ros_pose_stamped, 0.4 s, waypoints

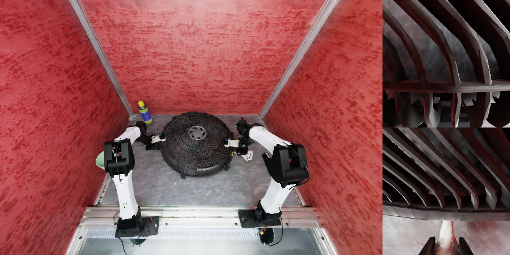R 348 -292 65, -2 -5 -100, 90 -43 0, 20. L 448 253 17, 6 -50 -87, -99 -14 1, 27. Camera -25 52 797, 63 -4 -77, -6 -100 1
right_pose: {position: {x: 0.3479, y: -0.2924, z: 0.0647}, orientation: {x: 0.845, y: 0.533, z: -0.023, w: 0.017}}
right_gripper: {position: 0.0205}
left_pose: {position: {x: 0.4476, y: 0.2535, z: 0.0172}, orientation: {x: 0.730, y: -0.632, z: 0.191, w: 0.175}}
left_gripper: {position: 0.0269}

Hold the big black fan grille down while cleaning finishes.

right_pose: {position: {x: 0.3234, y: -0.2647, z: 0.0720}, orientation: {x: 0.843, y: 0.538, z: -0.005, w: -0.001}}
right_gripper: {position: 0.0000}
left_pose: {position: {x: 0.4456, y: 0.2535, z: 0.0112}, orientation: {x: 0.731, y: -0.631, z: 0.189, w: 0.176}}
left_gripper: {position: 0.0103}
